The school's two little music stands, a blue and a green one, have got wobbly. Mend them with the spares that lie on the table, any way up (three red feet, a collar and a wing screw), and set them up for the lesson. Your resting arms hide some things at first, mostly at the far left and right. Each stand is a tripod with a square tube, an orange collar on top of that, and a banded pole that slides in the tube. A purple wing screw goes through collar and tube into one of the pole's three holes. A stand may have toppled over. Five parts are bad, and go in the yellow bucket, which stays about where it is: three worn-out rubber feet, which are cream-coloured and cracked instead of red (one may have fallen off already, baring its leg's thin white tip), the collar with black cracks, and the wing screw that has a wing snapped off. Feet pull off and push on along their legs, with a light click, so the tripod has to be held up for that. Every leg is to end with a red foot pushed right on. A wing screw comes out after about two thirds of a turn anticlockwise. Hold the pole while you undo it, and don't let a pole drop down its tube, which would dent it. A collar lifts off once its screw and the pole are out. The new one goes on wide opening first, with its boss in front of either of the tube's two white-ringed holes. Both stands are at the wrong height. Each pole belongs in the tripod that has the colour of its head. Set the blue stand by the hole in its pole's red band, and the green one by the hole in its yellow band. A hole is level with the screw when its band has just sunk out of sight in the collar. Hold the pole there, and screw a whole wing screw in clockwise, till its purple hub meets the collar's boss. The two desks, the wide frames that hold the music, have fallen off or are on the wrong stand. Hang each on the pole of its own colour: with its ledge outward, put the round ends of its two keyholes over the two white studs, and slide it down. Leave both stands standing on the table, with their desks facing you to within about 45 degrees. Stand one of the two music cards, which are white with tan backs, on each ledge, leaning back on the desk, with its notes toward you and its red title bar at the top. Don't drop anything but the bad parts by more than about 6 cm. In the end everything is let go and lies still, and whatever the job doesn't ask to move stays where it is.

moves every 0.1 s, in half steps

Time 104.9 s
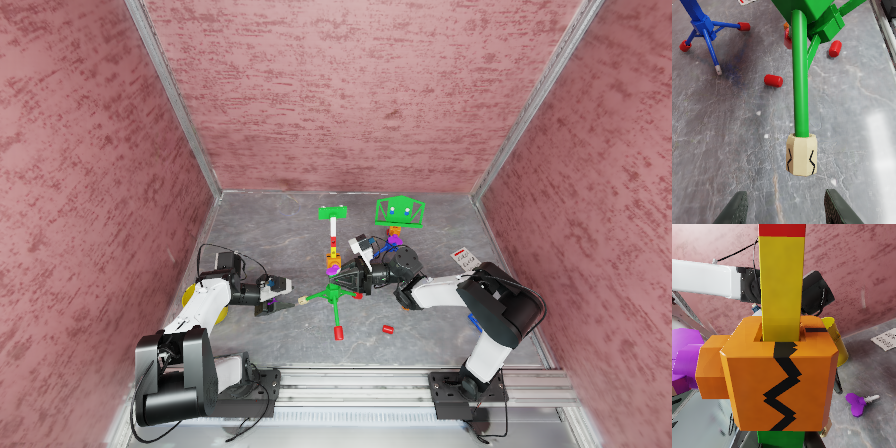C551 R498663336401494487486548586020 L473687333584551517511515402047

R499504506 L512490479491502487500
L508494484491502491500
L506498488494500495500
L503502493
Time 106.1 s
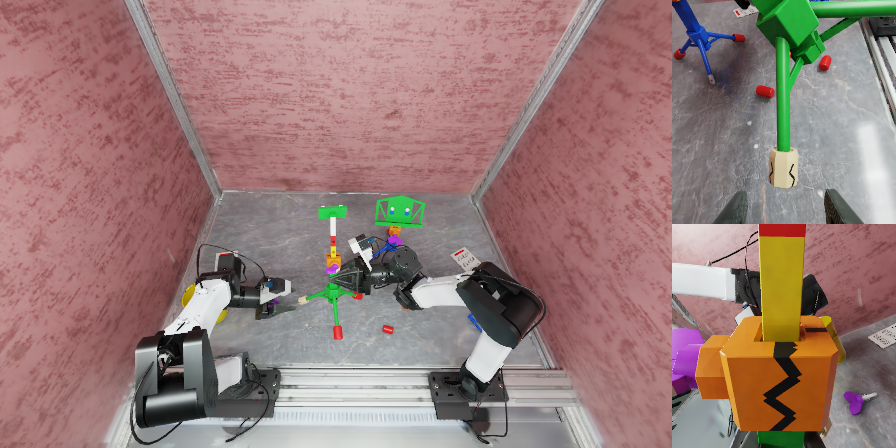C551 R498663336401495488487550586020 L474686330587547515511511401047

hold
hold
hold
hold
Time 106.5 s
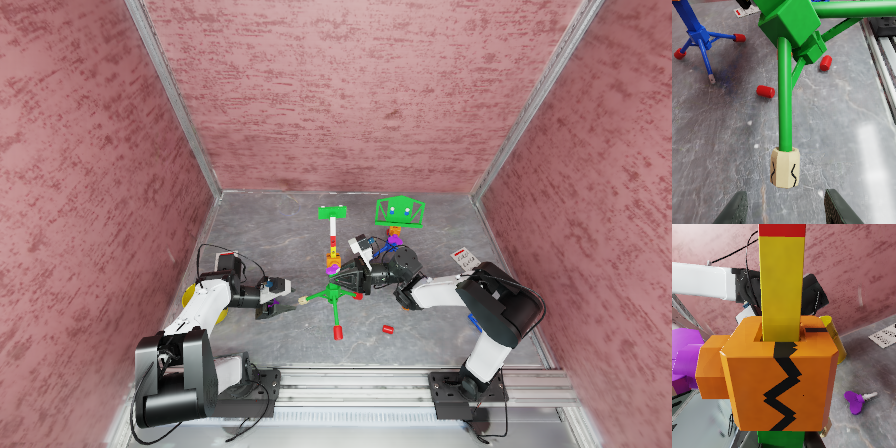C551 R498663336401495488487550586020 L474686330587547515511511401047

hold
hold
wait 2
L509508506504500502500
L519514513507500503500
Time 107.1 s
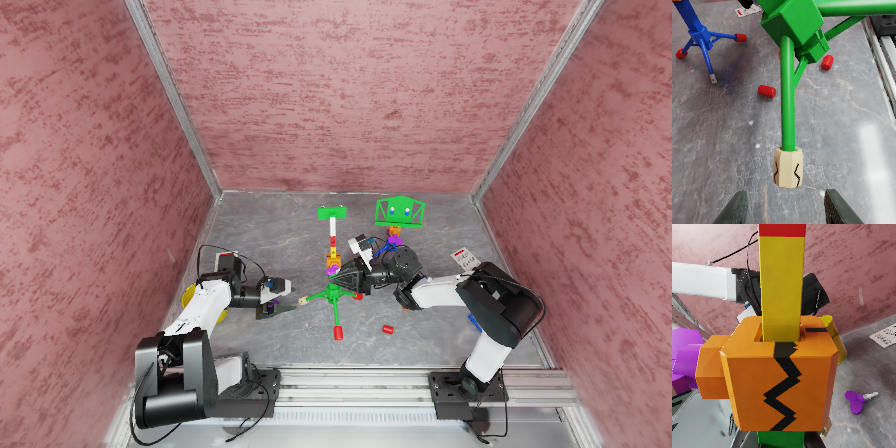C551 R498663336401495488487550586020 L475686331587547516511512401047

L516512513505500504500
L517512517
L517510517
L519514513
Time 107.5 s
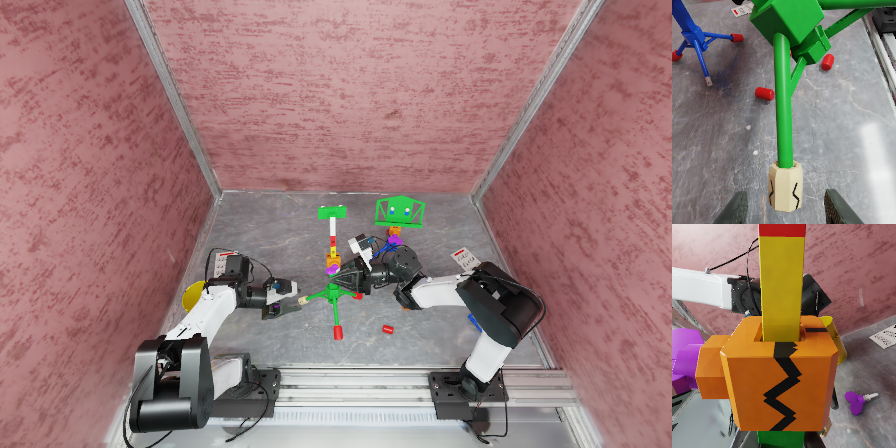C551 R498663336401495488487549586020 L479688331587547515510513401047

L516510513
L514510512500498503500
L514508510
L513510508498498501500
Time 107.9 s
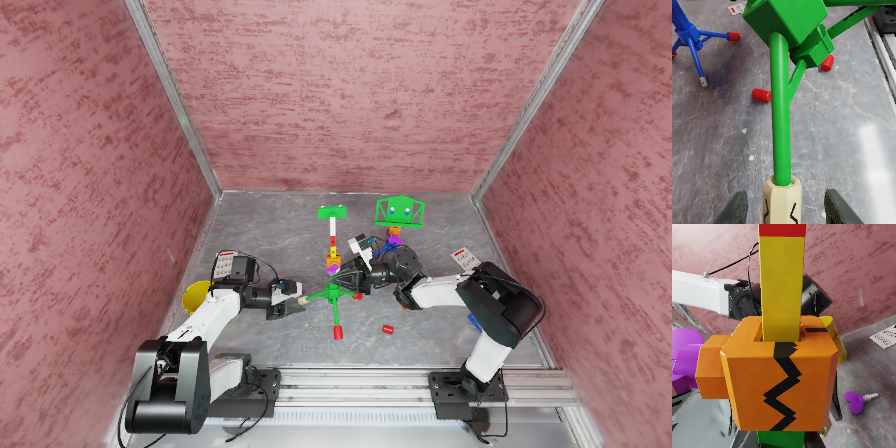C551 R498663336401495488487549586020 L481690331587548514510511401047

L512510506
L507506507
L504502509
L501500509
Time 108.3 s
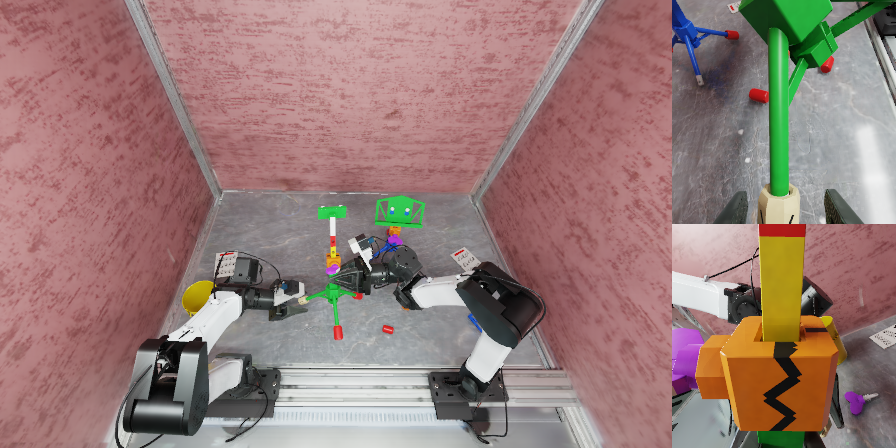C551 R498663336401495488487549586020 L482691331587548514511509401047

L500500507
L500500507
L501500504
L501500504
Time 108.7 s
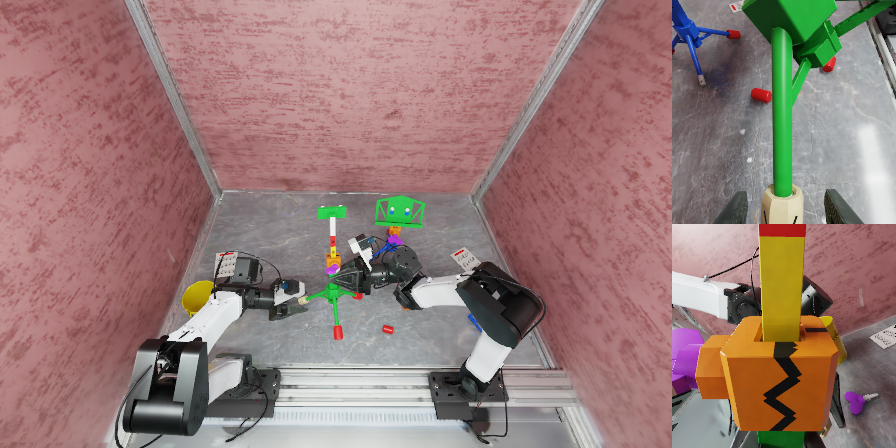C551 R498663336401495488487549586020 L482691331586548515511510401047

hold
hold
hold
L501500502500500500466
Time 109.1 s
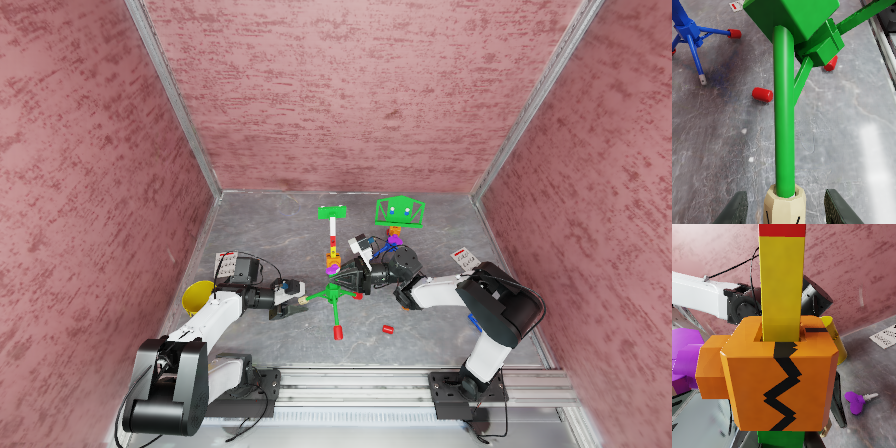C551 R498663336401495488487549586020 L482691332586548515511511401040

L500500500500500500465
L500500500500500500481
L500500500500500500492
L500500500500500500492
L500500500500500500492
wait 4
L500500500498500501486
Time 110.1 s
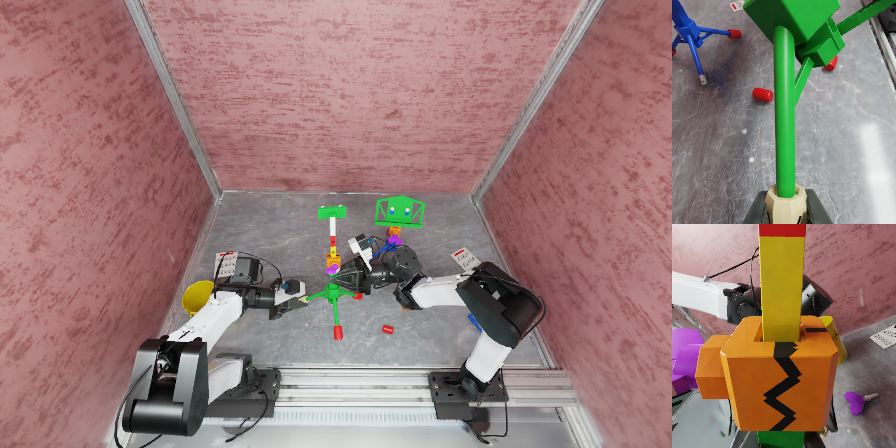C551 R498663336401495488487549586020 L482691332586549515511511401022

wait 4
R500498500 L497502500
R500496500501500502490 L493506500
R503494500 L490510500497498502490
R503490500504500502490 L489514498
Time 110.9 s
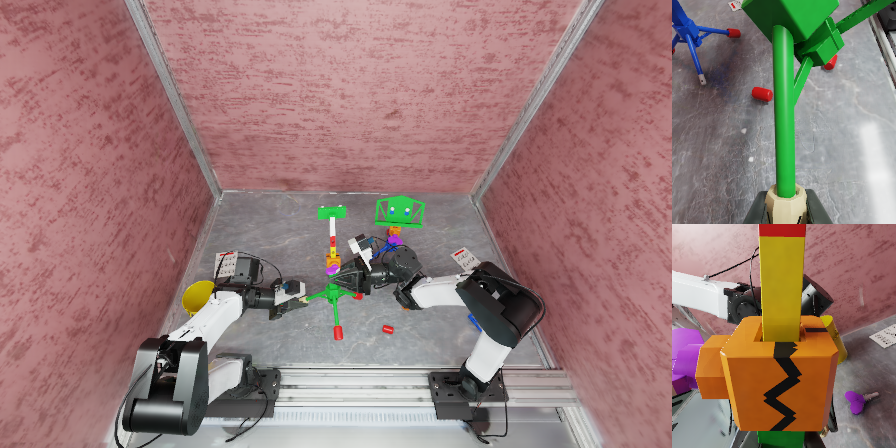C551 R498663336401495487486550586020 L482691332586549515511511401022

R502490499 L483520497493498505490
R500490500 L478526496493498505490
R499492498 L472528495
R499492498502500503490 L470526496498500501490
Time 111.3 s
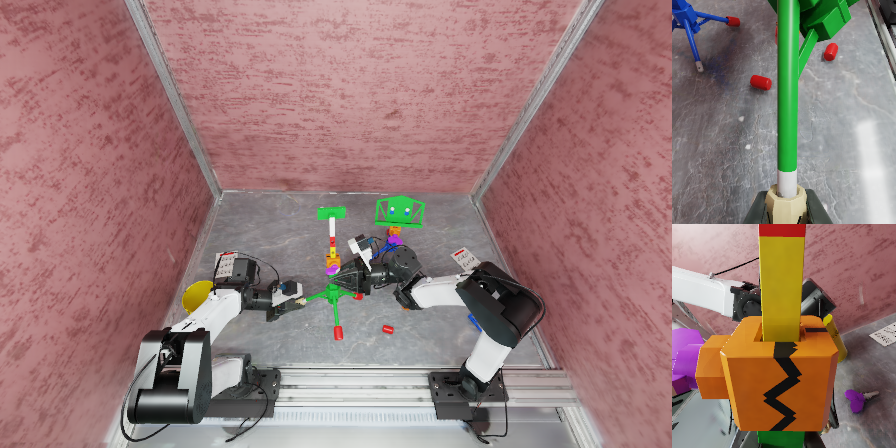C551 R498664336401495487487550586020 L479695332585551515513508401022

R499492498 L478518496
R500494500 L483512497503504498490
R500498500 L486506498507506495490
R500500500500500500490 L486506500507504495490
